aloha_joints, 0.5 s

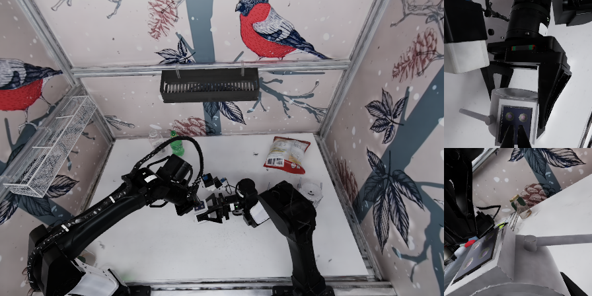R joints 31 121 45 74 -74 33, 257 34 125, -26 97 0, 78 20 -59, 78. L joints -39 87 78 -55 15 25, 254 46 195, 17 -45 -88, -92 -39 2, 5. Camera -97 -62 895, 65 2 -76, 0 -100 -3
[-0.674, 1.524, 1.360, -0.960, 0.253, 0.434, 0.05, 0.546, 2.109, 0.778, 1.287, -1.291, 0.577, 0.81]

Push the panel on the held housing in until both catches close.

[-0.671, 1.535, 1.333, -0.916, 0.258, 0.435, 0.06, 0.546, 2.109, 0.778, 1.287, -1.291, 0.577, 0.69]
